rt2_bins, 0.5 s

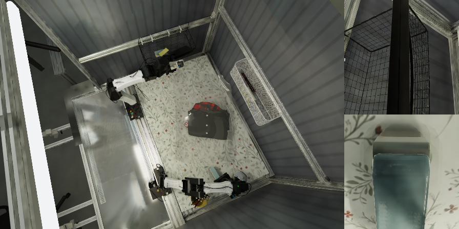R 375 -442 71, -3 18 -98, -99 -17 0, 60. L 378 389 351, 81 48 -34, 5 -63 -78, 58. Camera 103 -252 1375, 11 27 -96, 93 -37 0

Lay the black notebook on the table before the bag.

0 127 129 146 128 126 129 93 143 137 122 129 128 130 100
